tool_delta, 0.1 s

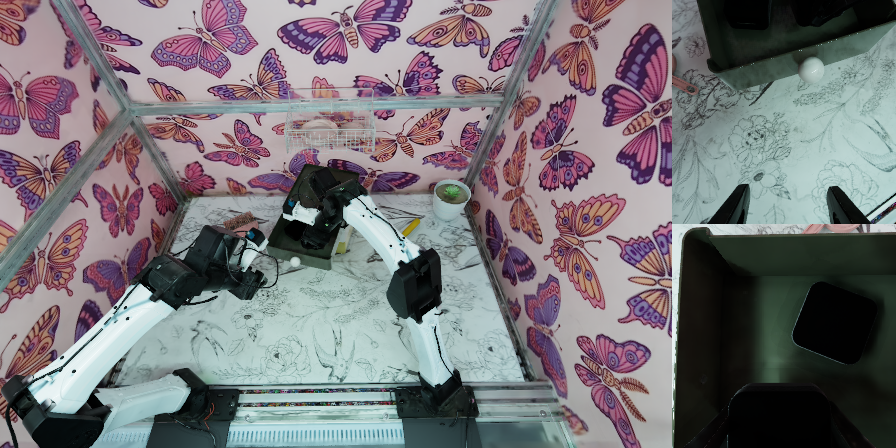R -88 695 511, -48 87 11, 28 3 96, 57. L -214 653 366, 31 83 47, 83 0 -56, 50. Camera 895, -2 78 63, 100 2 0

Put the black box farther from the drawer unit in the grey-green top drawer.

R498513509497504498493 L500500500500500500499
